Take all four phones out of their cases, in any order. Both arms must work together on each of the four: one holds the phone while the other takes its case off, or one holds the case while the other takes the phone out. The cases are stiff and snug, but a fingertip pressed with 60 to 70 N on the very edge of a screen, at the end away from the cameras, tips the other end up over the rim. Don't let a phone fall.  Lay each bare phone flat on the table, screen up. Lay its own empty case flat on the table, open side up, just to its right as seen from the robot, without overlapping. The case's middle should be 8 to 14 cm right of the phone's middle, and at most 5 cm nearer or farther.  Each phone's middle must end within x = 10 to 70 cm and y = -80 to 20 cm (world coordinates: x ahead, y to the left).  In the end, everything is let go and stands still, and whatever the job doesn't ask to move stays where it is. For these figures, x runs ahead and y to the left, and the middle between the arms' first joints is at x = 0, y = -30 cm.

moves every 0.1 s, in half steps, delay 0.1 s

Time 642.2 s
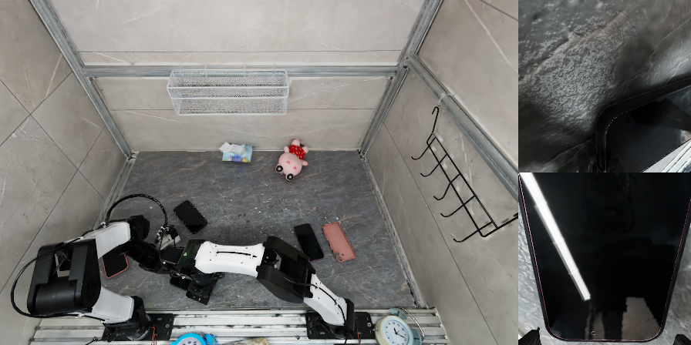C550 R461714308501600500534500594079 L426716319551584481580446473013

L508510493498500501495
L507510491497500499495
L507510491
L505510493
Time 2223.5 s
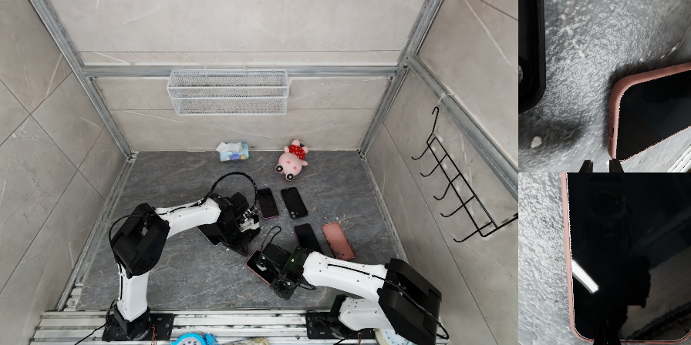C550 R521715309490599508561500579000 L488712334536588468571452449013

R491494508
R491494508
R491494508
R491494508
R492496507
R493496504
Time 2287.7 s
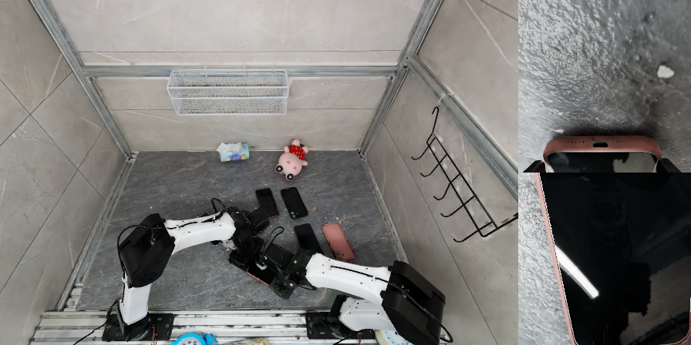C550 R520715310486598510561501579000 L495713328518597485552504585072

R549526476490502478500 L505494504
R549528476490502478500 L505494504
R549528476489502477500 L504494502
R549528476490502478500 L504496502
R549526476490502478500 L504496502
R549526476490502478500 L504496502
R549526476490502478500 L504496502
R549526476490502478500 L504496502
R549526476490502478500 L504496502
R549526476490502478500 L502496503
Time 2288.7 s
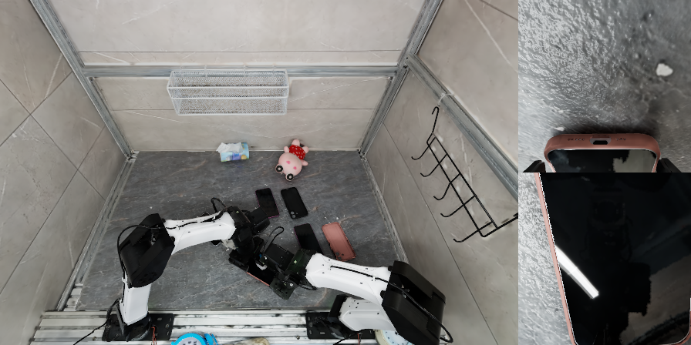C550 R520715310486598510561501579000 L495713328518597485552504585072

R549526476490502478500 L501496502
R549526476490502478500 L501496502
R549526476490502478500
R549526476490502478500
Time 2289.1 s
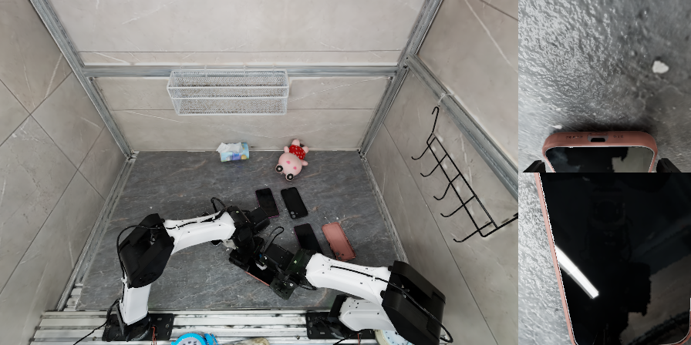C550 R520715310486598510561501579000 L495712328519597486552503585072

R549526476490502478500
R549528476490502478500
R549528476490502478500 L497504495
R549528476490502478500 L493508492
R549526476490502478500 L492510491
R549526476490502478500 L489518490
R549526476490502478500 L489526490
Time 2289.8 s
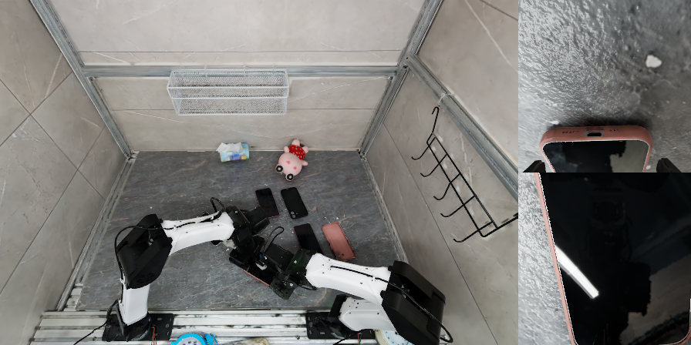C550 R520715310486598510561501579000 L496712328520597487552501585072

R549528476490502478500 L491528489
R549528476490502478500 L489532490
R549526476490502478500 L489528490
R549526476490502478500 L488526488496500505500
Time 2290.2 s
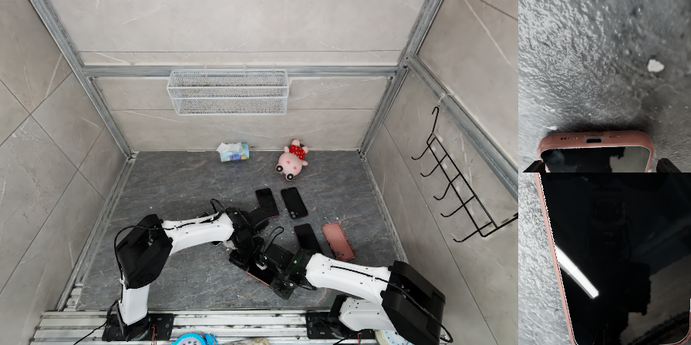C550 R520715310486598510561501579000 L496713328521597487552500585072

R549526476490502478500 L489524490496500505500
R549528476489502477500 L488524488496500505500
R549528476490502478500 L488522488496500505500
R549526476490502478500 L488522488495500507500
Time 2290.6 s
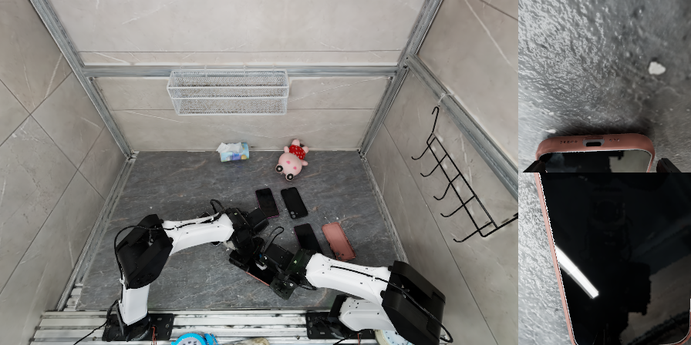C550 R520715310486598510561501579000 L496714328521597488552500585072

R549526476490502478500 L489518490496500505500
R549526476490502478500 L489516490496500505500
R549526476490502478500 L489516490496500505500
R549526476490502478500 L490514492496500505500
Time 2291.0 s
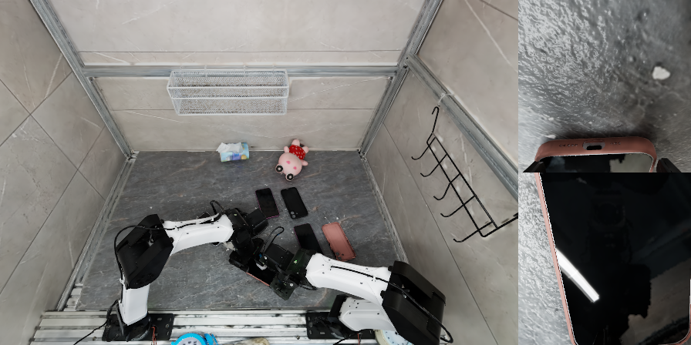C550 R520715310486598510561500579000 L496714328521597487552500585072

R548526474490502478500 L490512492497500506500
R548526474490502478500 L490512492497500506500
R548526474490502478500 L491510493497500506500
R548526474490502478500 L493502495498500504500
R548526474490502478500 L495494499501500502500
R548526474490502478500 L496490498
R548528474490502478500 L497486499502500499500
R548528474489502477500 L497486499
R548528474489502477500 L496486500
R548526474490502478500 L497486499
R548526474490502478500 L497486499
R548526474490502478500 L497486499
R548526474490502478500 L497486499
R548526474490502478500 L498486501
R548526474490502478500 L499488503
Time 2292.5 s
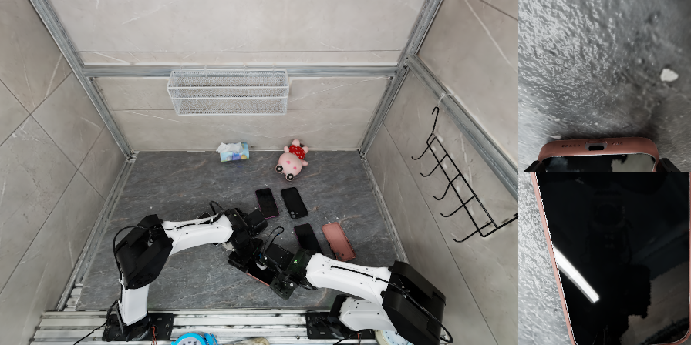C550 R520715310486598511561500579000 L495714327521597487552500586072

R548526474490502478500 L502488503
R548526474490502478500 L504488502
R548526474490502478500 L504490502
R548526474490502478500 L507492505
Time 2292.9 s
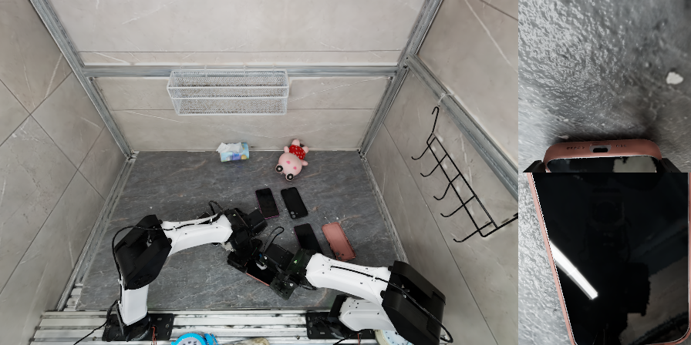C550 R520715310486598511561500579000 L494714327520597486552502586072

R548528474490502478500 L511492507504500495500
R548528474490502478500 L511494507
R548528474490502478500 L510496506
R548526474490502478500 L509496507
R548526474490502478500 L509496507
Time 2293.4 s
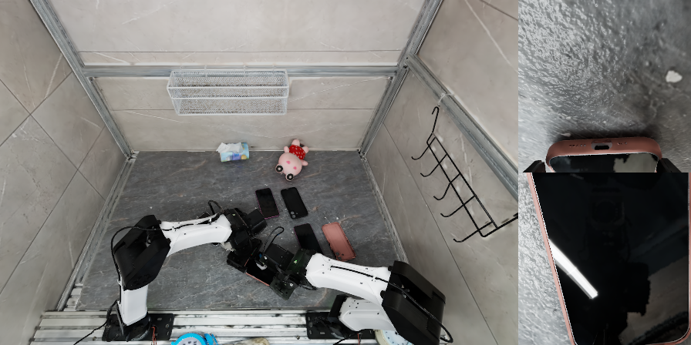C550 R520715310486598511561500579000 L494713327520597487552501586072

R548526474490502478500 L507498505
R548528474490502478500 L505498504
R548528474490502478500
R549526476490502478500
R549526476490502478500 L503500501497494499500
R548526474490502478500 L503500501497490499500
R548528474487502478500 L503498501497490499500
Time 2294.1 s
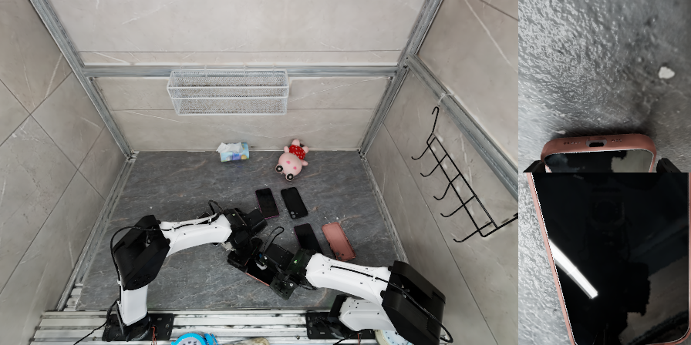C550 R520715310486598511561500579000 L494713328521597488551500586072

R548528474487502478500 L502500499498494501500
R548526474490502478500
R548526474490502478500
R548526474490502478500
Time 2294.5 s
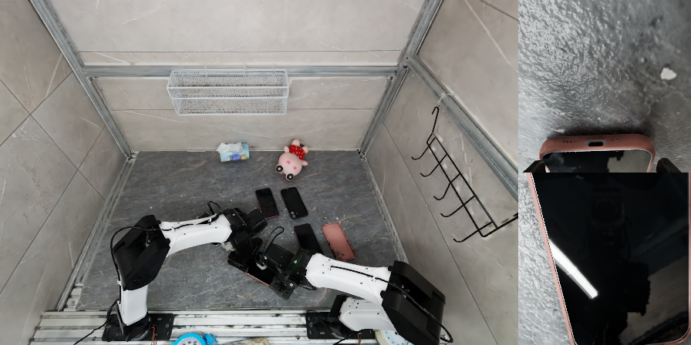C550 R520715310486598511561500579000 L495713328521597488549500587072

R548526474490502478500
R548526474490502478500
R548526474490502478500
R548526474490502478500 L504500495
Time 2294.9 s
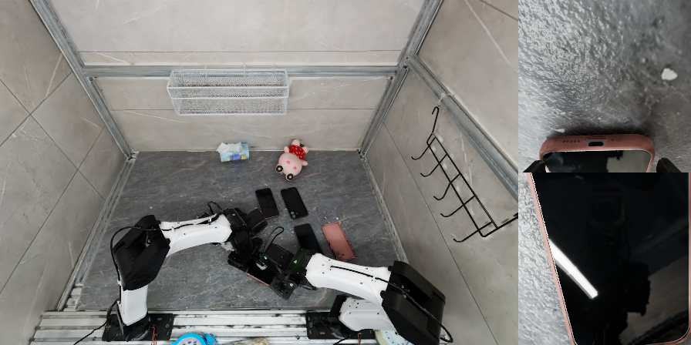C550 R520715310486598511561500579000 L495713328522597488548500588072

R548526474490502478500 L507500489500504500500
R548526474490502478500 L508500486
R548526474490502478500 L506500490
R548526474490502478500 L503500494
R548526474490502478500
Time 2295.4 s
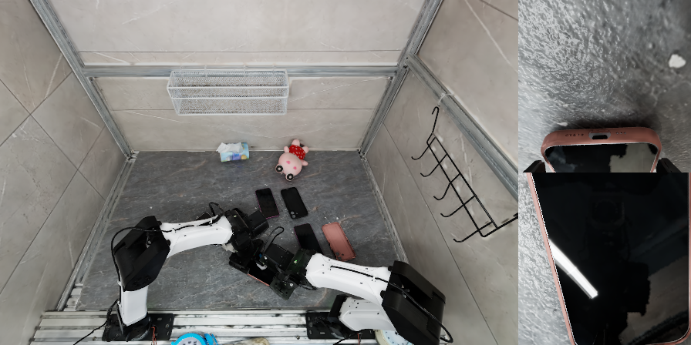C550 R520715310486598511561500579000 L496713326521597488549500587072

R548526474490502478500
R548526474490502478500
R548528474489502477500
R548528474489502477500
R548526474490502478500
R548524474490502478500
R548526474490502478500
R548526474490502478500
R548526474490502478500
R548526474490502478500 L502500499
R548526474490502478500
R548526474490502478500
R548526474490502478500
R549526476490502478500
R549526476490502478500
R548526474490502478500
R548526474490502478500
R548528474487502478500
R548528474489502477500 L501502497498502501500
R548526474490502478500 L501502495
R548524474490502478500 L501502495
R548526474490502478500 L499504494
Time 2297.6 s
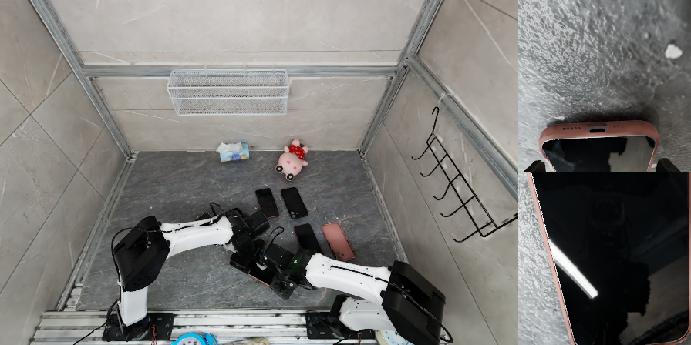C550 R520715310486598511561500579000 L497712326522597488550499587072

R548526474490502478500 L497506495
R548526474490502478500 L495506496
R548526474490502478500 L495506496
R548526474490502478500 L495506496
R548526474490502478500 L497506495
R548526474490502478500 L497506495
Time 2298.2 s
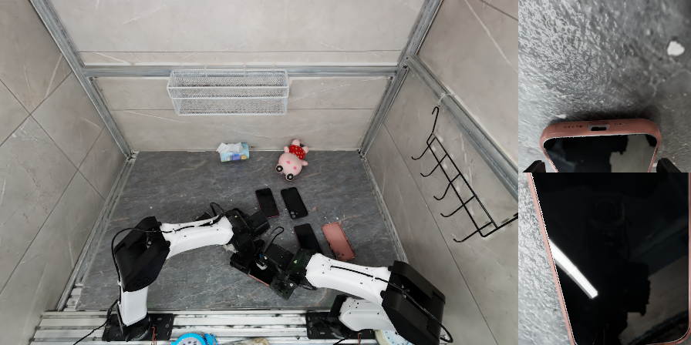C550 R520715310486598511561500579000 L497712326522597488550500587072

R548526474490502478500 L498506497
R548526474490502478500 L498504497
R548526474490502478500 L498504497
R548528474490502478500 L498504497
R548528474490502478500 L499504498
R548528474489502477500 L499504498
R548526474490502478500 L499504498
R548526474490502478500 L499504498
R548526474490502478500
R548526474490502478500
R548526474490502478500
R549526476490502478500 L497508499
R548526474490502478500 L496512498499500503500
R548526474490502478500 L496514498
R548526474490502478500 L496516498498500504500
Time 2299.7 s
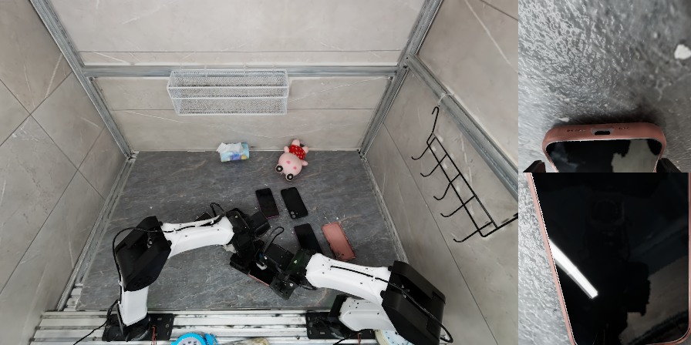C550 R520715310486598511561500579000 L496713325521597487550501587072

R548526474490502478500 L496516498
R548526474490502478500 L496514498
R548528474489502477500 L496514498498500504500
R548528474489502477500 L496514498
R548526474490502478500 L496514498
R548526474490502478500 L496512498
R548526474488502479500 L496512498
R548526474488502479500 L496512498
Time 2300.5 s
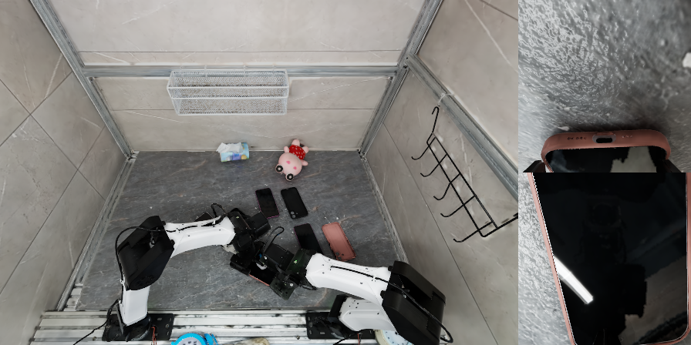C550 R520715310486598511561500579000 L496714325520597486550502587072

R548526474488502479500 L496510498
R548526474488502479500 L496510498
R547526473488502479500 L496510498
R547526473488502479500 L497502499500500500500
R547526473488502479500 L499494498501500497500
R548526474488502479500 L500490500
R548526474488502479500 L501486502502500496500
R548526474488502479500 L501486502
R547526473488502479500 L500486500
R547526473490502478500 L501486502
R547526473490502478500 L501486502
R548526474490502478500 L500486500
R548528474490502478500 L500486500
R549528473489502477500 L500486500
R548528474490502478500 L500488500
R548526474490502478500 L501488502
R548526474490502478500 L501490502
R548526474490502478500 L504492502
R548526474490502478500 L501494502
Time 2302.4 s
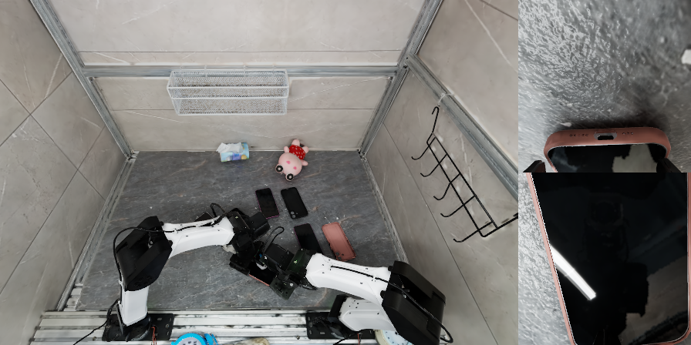C550 R520715310486598511561500579000 L496713325521597487550501587072

R548526474490502478500
R548526474490502478500
R548526474490502478500
R548526474490502478500
R548528474489502477500 L499500505
R548528474489502477500 L495500512500498500500
R548526474490502478500 L494500513
R548526474490502478500 L496500509
